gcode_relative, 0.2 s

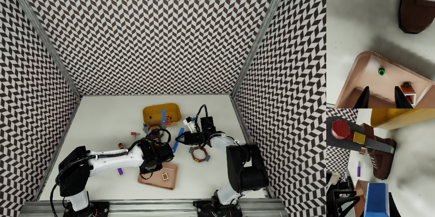R 315 -136 100, 22 83 -52, 31 -56 -77, 12. L 178 11 73, 21 4 -98, 26 -97 1, 36. Camera -114 -56 892, 63 0 -77, -1 -100 -1

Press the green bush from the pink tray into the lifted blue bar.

T1 G91 G1 X0.0 Y0.0 Z0.0 A0.0 B0.0 C0.0 S0.0
T2 G91 G1 X0.1 Y0.2 Z-15.1 A0.0 B0.1 C0.1 S35.6
